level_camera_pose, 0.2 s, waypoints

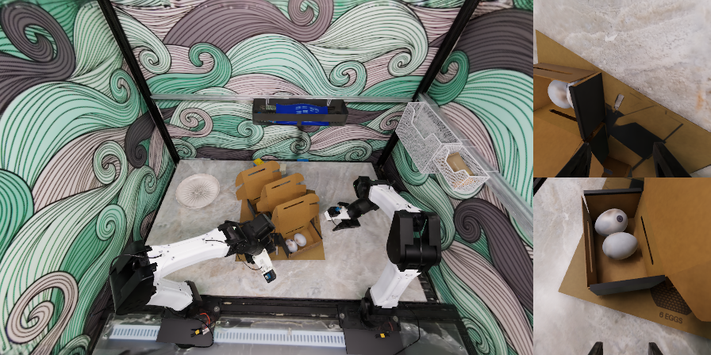R 263 789 431, -55 83 -6, -24 -9 97, 40. L -5 779 317, 38 90 20, -83 42 -35, 53. Camera 882, -1 76 65, 100 1 0
R566697358445583494476491597040 L499695329538590520417542465053

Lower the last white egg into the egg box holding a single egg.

R567696358445584497477488597040 L495696327536591519416540464052
